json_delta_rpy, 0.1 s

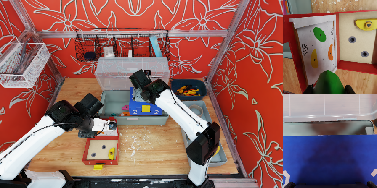R 384 -77 260, 63 0 -77, -3 -100 -3, 80. L 208 161 235, 32 -5 -94, -94 6 -33, 39. Camera -132 -56 877, 64 1 -76, 0 -100 -1

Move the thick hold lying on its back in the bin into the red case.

{"right": {"position": {"x": -12.5, "y": -1.9, "z": 1.8}, "rotation": {"roll": 0.0, "pitch": -0.2, "yaw": -0.2}, "grip": 0.70}, "left": {"position": {"x": -1.7, "y": -1.0, "z": -14.7}, "rotation": {"roll": 0.2, "pitch": 1.2, "yaw": -0.3}, "grip": 0.26}}
